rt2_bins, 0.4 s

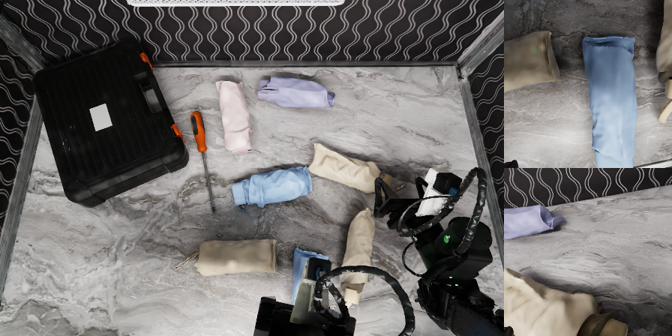R 387 -309 104, 93 14 -35, 6 -98 -21, 94. L 151 -83 173, 37 -10 -92, -21 -98 2, 94. Camera 205 -3 754, 32 0 -95, 0 -100 0

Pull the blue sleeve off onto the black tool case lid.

0 128 128 128 128 128 128 0 118 114 130 129 138 128 0
